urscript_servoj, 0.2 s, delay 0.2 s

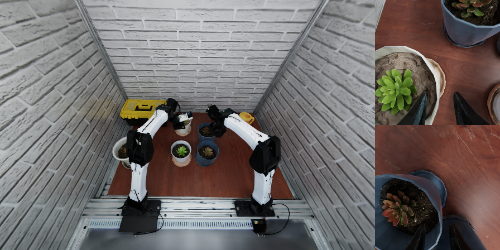R joints 27 118 109 -70 10 72, 406 -127 146, 24 -8 -97, -70 -70 -12, 33. L joints -16 125 113 -54 24 55, 477 92 145, 24 -50 -83, -96 -26 -12, 32. Camera -52 65 802, 63 -1 -78, 0 -100 1
servoj([0.4772, 2.0562, 1.9018, -1.2265, 0.1790, 1.2549]) # right
rq_move(167) # right
servoj([-0.2841, 2.1816, 1.9783, -0.9442, 0.4166, 0.9627]) # left
rq_move(169) # left

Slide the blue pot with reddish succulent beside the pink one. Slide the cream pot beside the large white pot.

servoj([0.4630, 2.1231, 1.9106, -1.2288, 0.1777, 1.2460]) # right
rq_move(165) # right
servoj([-0.3060, 2.2573, 2.0259, -0.9399, 0.4001, 0.9452]) # left
rq_move(166) # left
